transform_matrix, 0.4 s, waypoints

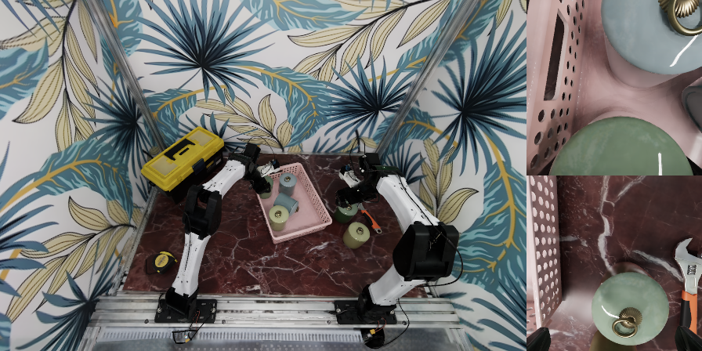R 366 -290 138, 24 10 -97, 33 -94 -1, 89. L 487 41 72, 20 -47 -86, -91 -41 0, 79. Camera -97 59 880, 62 -1 -79, 0 -100 2
right matrix: 0.913 0.331 0.237 0.366 0.317 -0.944 0.096 -0.290 0.255 -0.013 -0.967 0.138; gripper: 0.089
left matrix: 0.353 -0.913 0.205 0.487 -0.785 -0.408 -0.466 0.041 0.509 0.004 -0.861 0.072; gripper: 0.079

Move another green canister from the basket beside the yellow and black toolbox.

right matrix: 0.634 0.756 0.162 0.355 0.741 -0.654 0.150 -0.214 0.220 0.025 -0.975 0.151
left matrix: 0.349 -0.912 0.214 0.487 -0.780 -0.409 -0.473 0.035 0.519 -0.002 -0.855 0.106; gripper: 0.038
